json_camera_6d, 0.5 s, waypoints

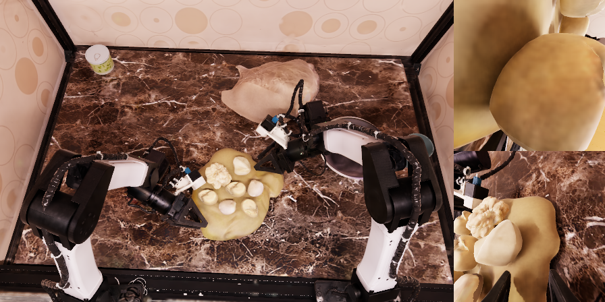R 93 29 895, -82 30 49, 29 -51 81, 43. L -70 184 826, 82 55 17, 37 -28 -88, 42. Camera 866, 0 -42 -91
{"right": {"position": [0.093, 0.029, 0.895], "rotation": [-0.492, -0.804, -0.333, 0.293, -0.514, 0.806], "gripper": 0.043}, "left": {"position": [-0.070, 0.184, 0.826], "rotation": [0.436, -0.790, 0.432, 0.373, -0.279, -0.885], "gripper": 0.042}}

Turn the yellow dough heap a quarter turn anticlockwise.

{"right": {"position": [0.102, 0.034, 0.900], "rotation": [-0.561, -0.775, -0.291, 0.250, -0.494, 0.833], "gripper": 0.042}, "left": {"position": [-0.080, 0.181, 0.824], "rotation": [0.455, -0.827, 0.330, 0.348, -0.176, -0.921], "gripper": 0.042}}
